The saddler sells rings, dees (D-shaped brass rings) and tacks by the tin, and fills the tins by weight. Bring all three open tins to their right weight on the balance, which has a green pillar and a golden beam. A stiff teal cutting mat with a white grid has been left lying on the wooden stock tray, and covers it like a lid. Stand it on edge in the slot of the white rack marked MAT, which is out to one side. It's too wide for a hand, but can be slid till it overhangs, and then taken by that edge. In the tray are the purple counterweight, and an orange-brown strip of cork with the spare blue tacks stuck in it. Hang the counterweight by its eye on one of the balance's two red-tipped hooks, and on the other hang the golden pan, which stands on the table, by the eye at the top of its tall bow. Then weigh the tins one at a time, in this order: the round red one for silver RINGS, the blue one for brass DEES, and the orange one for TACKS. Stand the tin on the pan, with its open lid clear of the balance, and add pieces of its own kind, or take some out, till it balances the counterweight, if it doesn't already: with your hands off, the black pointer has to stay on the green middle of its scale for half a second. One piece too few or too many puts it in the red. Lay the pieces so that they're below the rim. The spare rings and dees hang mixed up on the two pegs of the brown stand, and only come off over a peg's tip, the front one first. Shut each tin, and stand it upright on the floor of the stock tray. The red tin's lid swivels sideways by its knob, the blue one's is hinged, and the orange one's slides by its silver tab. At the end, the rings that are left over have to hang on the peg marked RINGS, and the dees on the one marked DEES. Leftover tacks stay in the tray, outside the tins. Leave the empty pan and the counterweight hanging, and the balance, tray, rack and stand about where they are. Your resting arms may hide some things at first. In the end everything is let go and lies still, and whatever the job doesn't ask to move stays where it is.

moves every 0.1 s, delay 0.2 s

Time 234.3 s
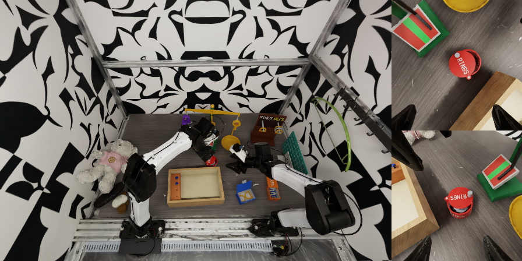C552 R545697360426556537549508587053 L514691370523594523565503424088

R511500470489520490486 L519534506490482505500
R514505466488522489486 L516537504489481506500
R513507468489520490492 L513533504491483506500
R517507467490521490490 L505537500493488506500
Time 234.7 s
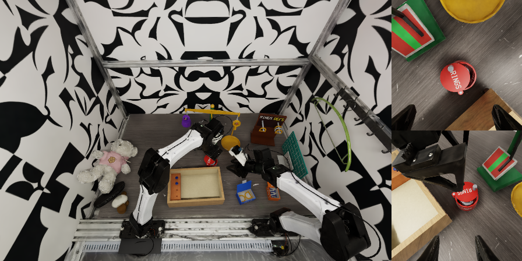C552 R544693349435564541560510579033 L523697373519596519576498435088

R520510467490523489490 L497538496495492506500
R520512467491522489494 L494536497497495505500
R525513467492523489500 L494531499498496504500
R530516468492526488500 L496524500499497504500
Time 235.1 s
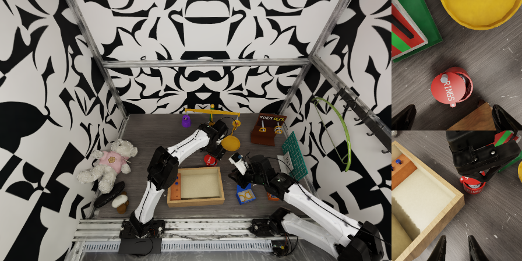C552 R544691336444571543570512571023 L525704373516598516581497441088

R529516473493524489500 L497519501499498503500
R533519475494526488500 L497518501499498504500
R536521478495528487500 L496518500499498504500
R532517483497524489500 L495518500498498504500
